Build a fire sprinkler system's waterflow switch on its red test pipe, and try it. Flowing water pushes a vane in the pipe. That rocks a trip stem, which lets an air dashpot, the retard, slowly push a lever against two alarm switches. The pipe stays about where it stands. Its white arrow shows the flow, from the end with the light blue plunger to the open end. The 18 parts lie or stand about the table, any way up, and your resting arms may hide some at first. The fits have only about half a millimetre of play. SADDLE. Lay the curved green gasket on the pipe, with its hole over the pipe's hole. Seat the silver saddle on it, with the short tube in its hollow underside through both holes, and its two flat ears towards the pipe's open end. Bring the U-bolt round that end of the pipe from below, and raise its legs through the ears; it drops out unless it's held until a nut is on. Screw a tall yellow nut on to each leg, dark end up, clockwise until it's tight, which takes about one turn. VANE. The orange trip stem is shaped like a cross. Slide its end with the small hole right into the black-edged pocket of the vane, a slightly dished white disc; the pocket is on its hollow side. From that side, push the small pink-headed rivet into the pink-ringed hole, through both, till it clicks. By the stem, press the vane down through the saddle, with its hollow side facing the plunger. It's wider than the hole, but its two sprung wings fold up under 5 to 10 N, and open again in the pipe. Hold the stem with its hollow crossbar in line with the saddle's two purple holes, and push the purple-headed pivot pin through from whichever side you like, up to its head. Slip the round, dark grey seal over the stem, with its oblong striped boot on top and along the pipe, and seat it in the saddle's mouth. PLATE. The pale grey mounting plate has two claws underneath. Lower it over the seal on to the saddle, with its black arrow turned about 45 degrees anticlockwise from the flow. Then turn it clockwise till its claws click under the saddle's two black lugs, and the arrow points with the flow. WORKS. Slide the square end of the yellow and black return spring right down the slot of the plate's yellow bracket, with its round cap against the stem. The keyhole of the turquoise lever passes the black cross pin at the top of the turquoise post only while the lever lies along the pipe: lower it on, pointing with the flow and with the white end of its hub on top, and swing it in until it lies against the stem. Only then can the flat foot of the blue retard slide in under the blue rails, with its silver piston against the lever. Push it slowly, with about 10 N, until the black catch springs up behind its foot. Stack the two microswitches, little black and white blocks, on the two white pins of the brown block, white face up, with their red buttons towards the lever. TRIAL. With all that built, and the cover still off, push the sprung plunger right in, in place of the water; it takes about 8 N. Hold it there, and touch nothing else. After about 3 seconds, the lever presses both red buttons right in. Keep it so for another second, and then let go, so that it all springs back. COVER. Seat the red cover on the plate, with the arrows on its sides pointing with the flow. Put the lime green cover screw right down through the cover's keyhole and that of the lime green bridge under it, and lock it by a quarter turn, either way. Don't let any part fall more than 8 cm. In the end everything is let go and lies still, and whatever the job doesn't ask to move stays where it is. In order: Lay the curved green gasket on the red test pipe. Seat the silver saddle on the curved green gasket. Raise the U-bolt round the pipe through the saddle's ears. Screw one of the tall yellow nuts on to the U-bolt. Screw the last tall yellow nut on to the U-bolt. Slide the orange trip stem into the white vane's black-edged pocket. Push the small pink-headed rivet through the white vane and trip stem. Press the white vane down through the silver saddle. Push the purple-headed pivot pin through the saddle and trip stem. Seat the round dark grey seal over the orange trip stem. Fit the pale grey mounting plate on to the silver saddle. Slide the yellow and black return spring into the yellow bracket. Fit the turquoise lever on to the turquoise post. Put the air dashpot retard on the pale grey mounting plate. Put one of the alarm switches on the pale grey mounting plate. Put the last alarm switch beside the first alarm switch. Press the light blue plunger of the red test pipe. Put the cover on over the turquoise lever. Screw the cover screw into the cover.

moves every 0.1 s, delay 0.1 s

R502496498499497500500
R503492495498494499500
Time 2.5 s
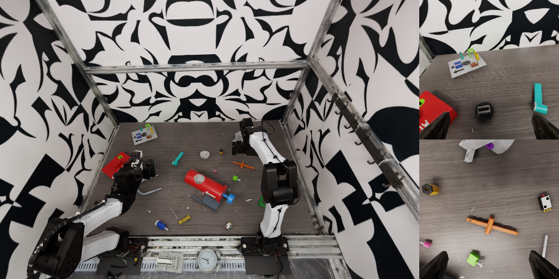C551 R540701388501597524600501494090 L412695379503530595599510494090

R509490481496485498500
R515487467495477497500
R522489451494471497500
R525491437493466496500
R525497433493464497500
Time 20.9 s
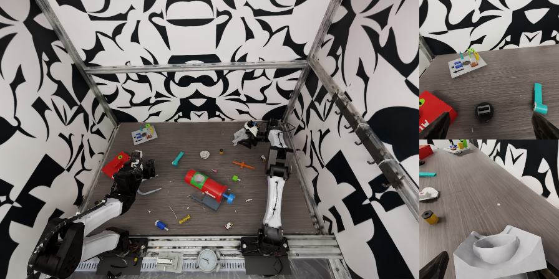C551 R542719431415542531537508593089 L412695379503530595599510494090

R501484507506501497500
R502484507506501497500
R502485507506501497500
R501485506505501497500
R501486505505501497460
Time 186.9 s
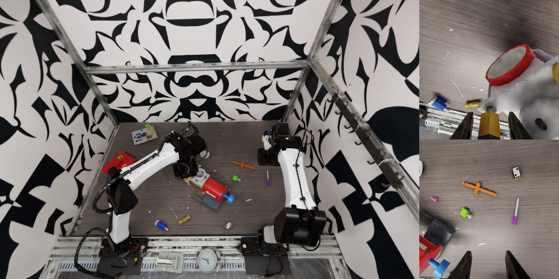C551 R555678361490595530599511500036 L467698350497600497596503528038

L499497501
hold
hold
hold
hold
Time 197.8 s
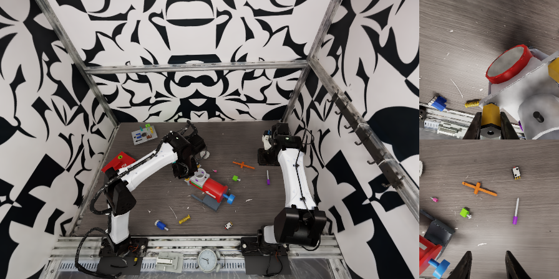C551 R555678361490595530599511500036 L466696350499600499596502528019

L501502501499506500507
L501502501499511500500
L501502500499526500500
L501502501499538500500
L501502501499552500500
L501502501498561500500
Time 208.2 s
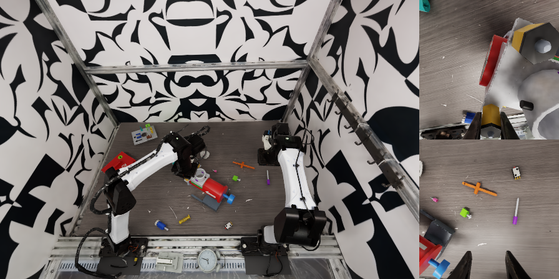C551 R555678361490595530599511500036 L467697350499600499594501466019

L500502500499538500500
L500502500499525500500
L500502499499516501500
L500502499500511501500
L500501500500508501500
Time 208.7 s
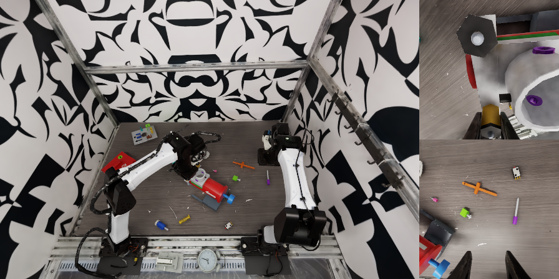C551 R555678361490595530599511500036 L467697350498600498577500437019

L499502500500507501500
L499502500500506501500
L499502500500505501500
L499502501500504501500
hold
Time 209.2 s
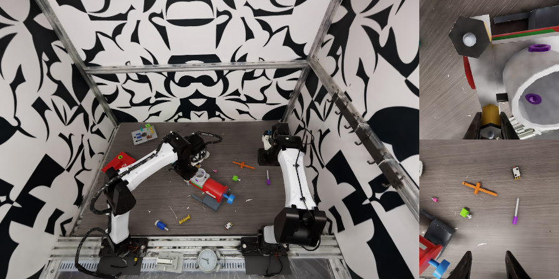C551 R555678361490595530599511500036 L467697350498600498574500433019

hold
hold
L499501500500503500500
L499501500500505500500
L499501500499513500500
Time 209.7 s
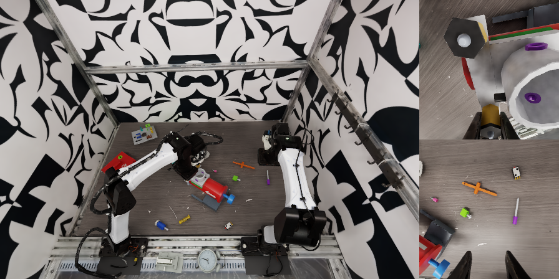C551 R555678361490595530599511500036 L467697350498600498572500431019

L500501500499519501500
L500501500499524501500
L500501499499527501500
L499501500499523501500
L499501500499519501500
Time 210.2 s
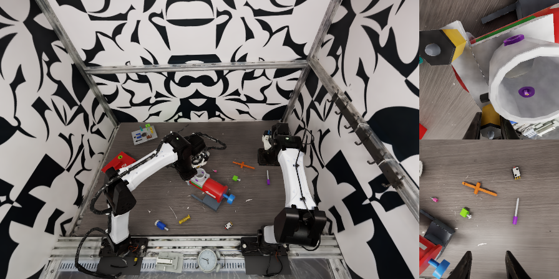C551 R555678361490595530599511500036 L468698350498600499554500416019

L499501500499513501500
L499501499499508501500
L499501499499505501500
L499501499499503501500
hold
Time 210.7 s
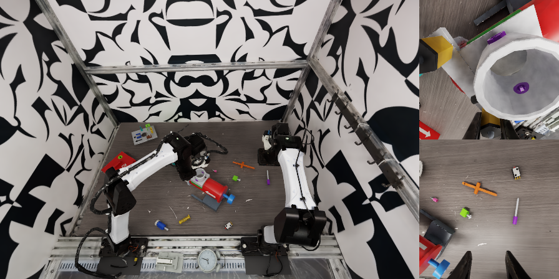C551 R555678361490595530599511500036 L468698350498600499544500410020

L499501499499505501500
L499501499499507501500
L499501500499514501500
L499501500499521501500
L499501500499526501500
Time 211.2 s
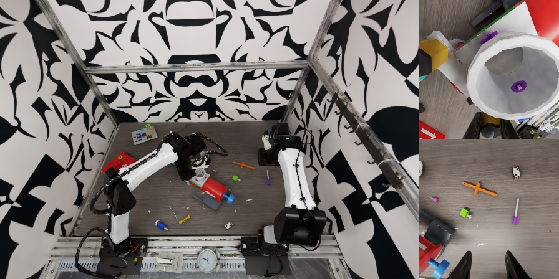C551 R555678361490595530599511500036 L468698350498600499536499407020

L500501499499528501500
L500501499499524501500
L500501500499520501500
L499501500499513500507
L499501500499508500500
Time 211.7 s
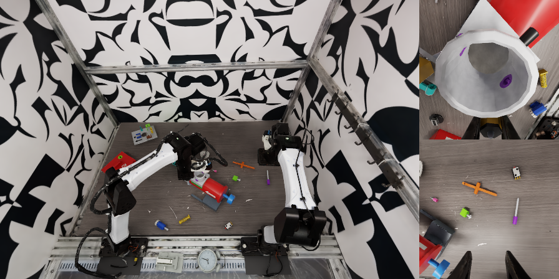C551 R555678361490595530599511500036 L468698350498600499511499401021

L499501499499505500500
hold
hold
hold
hold
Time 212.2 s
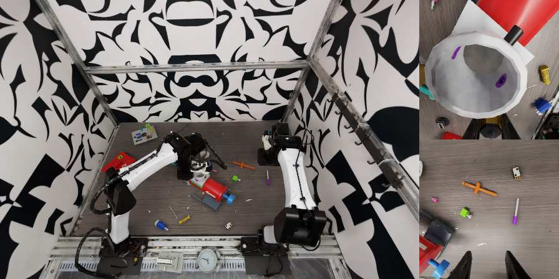C551 R555678361490595530599511500036 L468698350498600499504499400021

R499498501501497501500 L500501499499499501515
R497495501503494501500 L500501499499499501515
R484500505507485503500 L500497499499497500510
R471505508511476504500 L504492499499496498500
R456519512514469505500 L505488499500496497500
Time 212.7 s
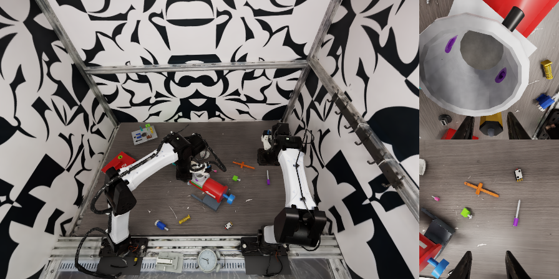C551 R554679362487594531599512506036 L466698350494600499501499400035

R445527516517465506500 L505485500500496497500
R441532520519464507500 L504490499499496498500
R442532525521465508500 L505494499499496498500
R443531527523467508500 L504498499499496498500
R443532529523467508500 L505499499499496498500
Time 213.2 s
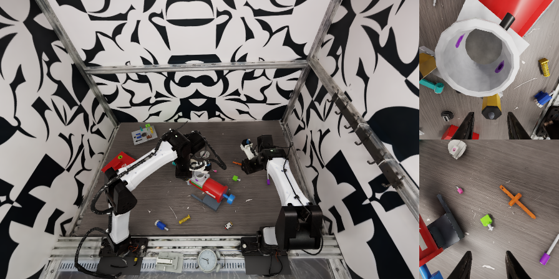C551 R536694364467588533588515545036 L466694350495600500501500400036

R442536528522467508500 L505499500499496497500
R443537528522467508500 L506499500499496497500
R447534525522468508500 L506499500499496497500
R451529523522469509500 L505499499499497497500
R463517519519475508500 L504499499499498498500
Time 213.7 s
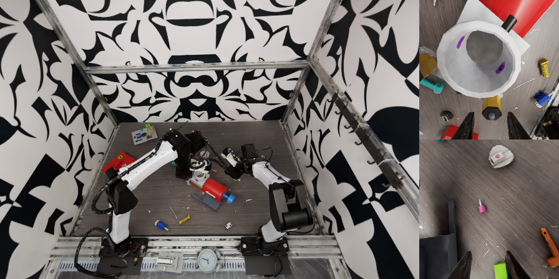C551 R517714371448580532563511577036 L467694350495600499503500400036

R473509515516480507500 L503499499
R483500509512486505500
R488497505508491504500
R491497501505494503500
R493499499503495503500
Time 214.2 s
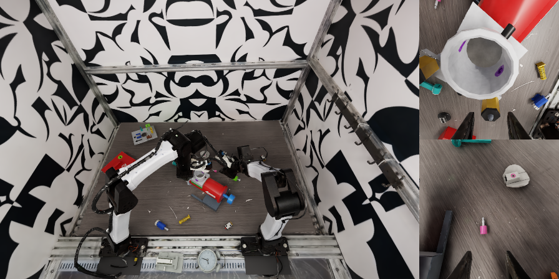C551 R510718376439573532549502587036 L468694350497600499505499400036

R493500498501496503500
R494501497500496503500
R495502497500497502500
R497503497
R498502498
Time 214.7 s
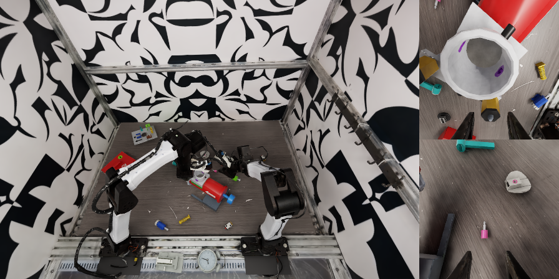C551 R509717377437570532546501589036 L468694350497600498505499400036

R499501498
hold
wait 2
R496506501499500498500
R492511502498499496500
R489517504498499495500
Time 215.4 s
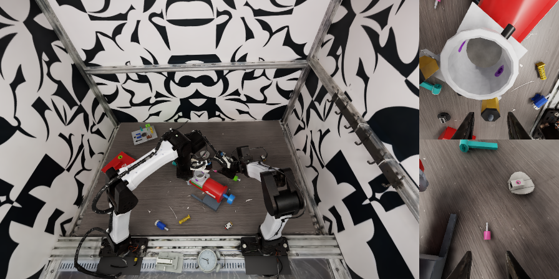C551 R507718375436571530544502590036 L468694350497600498505499400036

R491516508499500494500
R494509513502502495500
R496504516504503496500
R498502516504503498500
R499503516504503498500
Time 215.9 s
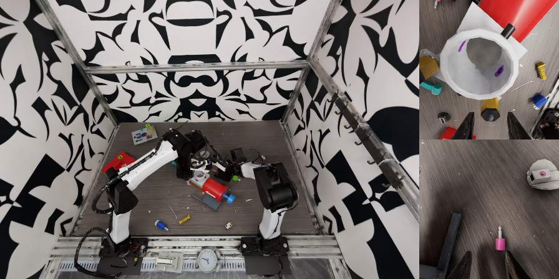C551 R503726374438574525540504591036 L468694350497600498505499400036

R499501515503504499500
R499500515503504499500
R498500514503504499500
R498503514502504499500
R499501513502503498500
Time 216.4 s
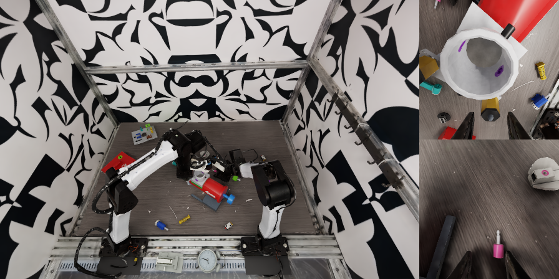C551 R502728375438574526540502591036 L468694350497600498505499400036

R500500511502503498500
R502499509501504498500
R502500508501504498500
R503500508500504498500
R503500508500503498500
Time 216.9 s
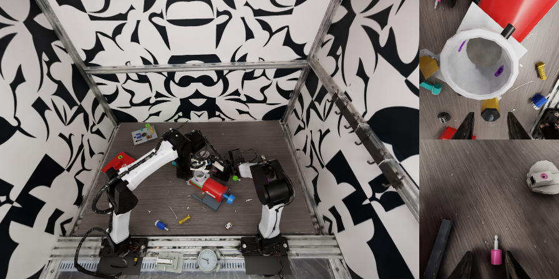C551 R501728376438573527541501591036 L468694350497600498505499400036

R503500507500503498464
R503500505500502499464
R502500502500502499486
R501500501500501499491
R502500501500501499491
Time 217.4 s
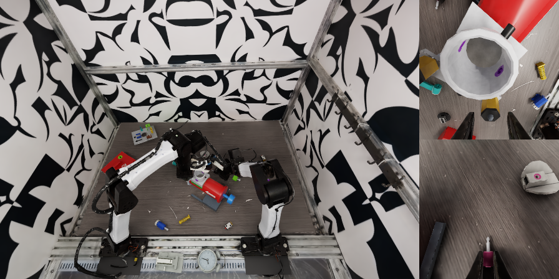C551 R501728378439574528543500590010 L468694350497600498505499400036

R501500500500500500491
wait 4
R500493499 L498496500501496499500
R500487499 L496493501501492498500
R498468498 L484487503502483496500
R496450498 L472481505503474494500
